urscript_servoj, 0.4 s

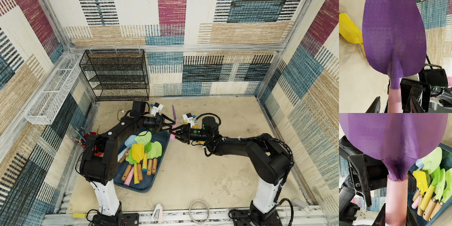R joints 31 106 53 44 -47 77, 346 47 172, 20 97 -11, 6 -13 -99, 23. L joints -14 107 74 -12 67 -38, 386 49 181, 4 -96 -28, -14 -28 95, 43. Camera -116 64 876, 64 -1 -77, -3 -100 -1
servoj([0.5494, 1.8529, 0.9236, 0.7755, -0.8167, 1.3521]) # right
rq_move(193) # right
servoj([-0.2497, 1.8701, 1.2977, -0.2155, 1.1734, -0.6606]) # left
rq_move(139) # left

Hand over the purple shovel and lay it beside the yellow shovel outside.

servoj([0.4270, 1.6999, 1.0244, 0.1091, -0.8435, 0.9411]) # right
rq_move(255) # right
servoj([-0.1767, 1.7702, 1.3350, -0.6682, 1.0797, -0.3850]) # left
rq_move(136) # left
